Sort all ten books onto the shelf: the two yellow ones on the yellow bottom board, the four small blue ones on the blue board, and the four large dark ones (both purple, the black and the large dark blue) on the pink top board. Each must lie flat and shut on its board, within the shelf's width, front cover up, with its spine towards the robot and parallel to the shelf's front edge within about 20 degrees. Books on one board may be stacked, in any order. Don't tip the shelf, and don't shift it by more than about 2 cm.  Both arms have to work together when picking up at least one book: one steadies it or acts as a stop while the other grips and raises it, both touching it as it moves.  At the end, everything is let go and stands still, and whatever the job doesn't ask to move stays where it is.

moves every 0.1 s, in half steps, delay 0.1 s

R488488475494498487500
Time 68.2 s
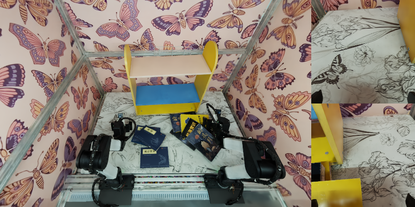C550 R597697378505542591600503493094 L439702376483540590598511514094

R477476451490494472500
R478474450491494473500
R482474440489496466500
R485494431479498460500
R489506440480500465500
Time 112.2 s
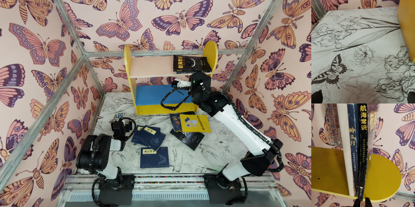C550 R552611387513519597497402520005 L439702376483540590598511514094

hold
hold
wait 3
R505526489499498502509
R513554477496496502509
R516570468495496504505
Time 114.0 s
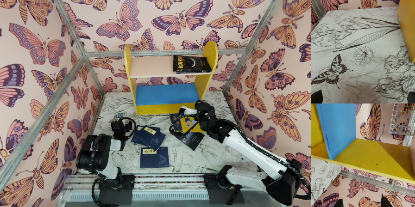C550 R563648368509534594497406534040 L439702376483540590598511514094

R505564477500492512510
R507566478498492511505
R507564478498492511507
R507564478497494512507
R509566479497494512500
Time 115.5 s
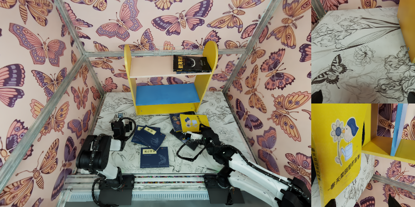C550 R572687351500545589499411545055 L439702376483540590598511514094

R499510502501498506500
R499512502501498506500
R499512502
R499512502
R498506503
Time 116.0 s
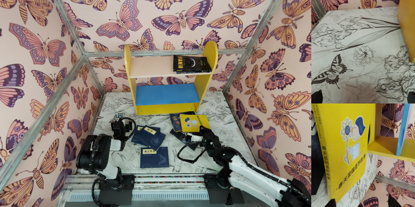C550 R572690349499546589500411546055 L439702376483540590598511514094

R497500505
R495496508
R495496508
R496496507
R496498507
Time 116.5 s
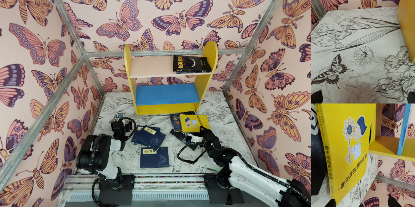C550 R573691349499546589500411546055 L439702376483540590598511514094

R496500507
R497500505
hold
hold
hold
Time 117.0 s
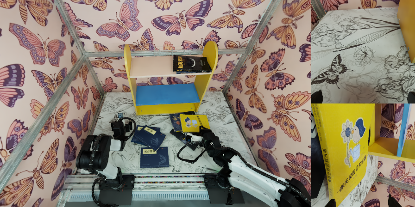C550 R572691350497545589502411545055 L439702376483540590598511514094

R501514503
R501530506499498502500
R502544508
R499544509
R495536511
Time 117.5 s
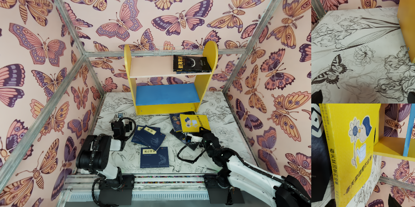C550 R573696350498547588503412547055 L439702376483540590598511514094

R494530513506496502500
R495524516508496503500
R494524517509496501500
R492518516509496501500
R491510518509496501500
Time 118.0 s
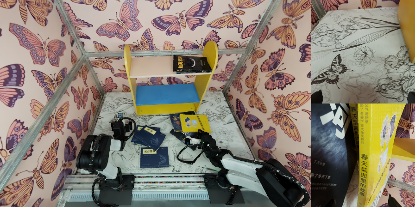C550 R573707351498550587502413550055 L439702376483540590598511514094

R492498516511496502500
R495492516511498502500
R496490521507498500500
R497490527
R496488536
